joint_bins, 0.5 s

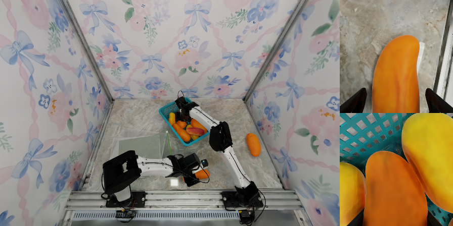R joints 31 150 138 -56 6 28, 516 -13 33, 37 10 -92, 5 -99 -9, 65. L joints -69 96 50 -12 5 3, 121 -63 44, 9 -53 -85, -96 -26 6, 84. Camera -113 73 882, 63 0 -78, 0 -100 0

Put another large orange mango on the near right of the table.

128 98 122 122 128 128 167 128 128 129 127 128 128 232
